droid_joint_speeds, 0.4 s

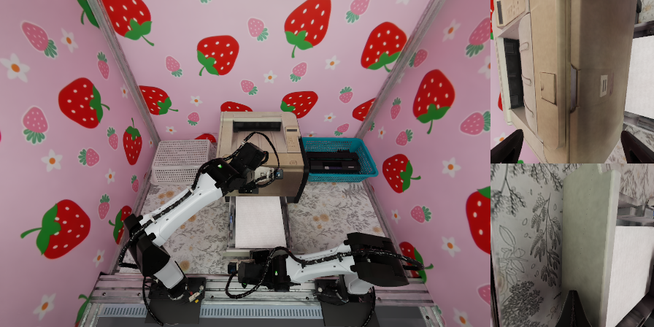R joints 88 96 49 -22 33 -15, 101 26 49, 55 28 -79, 81 3 58, 0. L joints -46 92 96 -51 -18 56, 332 33 292, 66 -25 -70, -73 -1 -69, 94. Camera -127 55 888, 64 1 -77, 1 -100 0

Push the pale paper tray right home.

[-0.60, 0.23, 0.01, 0.65, 0.08, -0.73, 1.00, 0.00, 0.00, 0.00, 0.00, 0.00, 0.00, 0.00]
